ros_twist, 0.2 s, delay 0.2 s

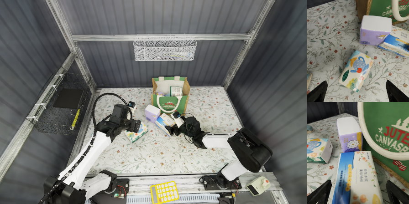R 336 -56 100, 68 61 -41, 67 -74 1, 90. L 293 184 202, 61 -25 -76, -39 -92 -1, 90. Camera -124 68 881, 63 -1 -77, -3 -100 -1

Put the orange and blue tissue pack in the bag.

right_twist: {linear: {x: -0.001, y: 0.000, z: -0.004}, angular: {x: 0.01, y: -0.01, z: 0.02}}
right_gripper: {position: 0.090}
left_twist: {linear: {x: 0.000, y: 0.000, z: 0.000}, angular: {x: 0.00, y: 0.00, z: 0.00}}
left_gripper: {position: 0.090}
